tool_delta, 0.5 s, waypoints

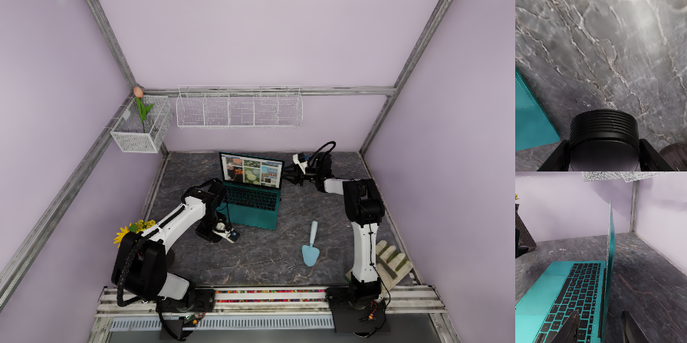R 119 760 609, -99 8 11, 11 7 99, 40. L -173 803 340, -1 100 -2, -45 -2 -89, 58. Camera 900, 0 78 63, 100 0 0

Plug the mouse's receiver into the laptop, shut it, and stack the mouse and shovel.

R501503482500499501501 L500500500500500500460
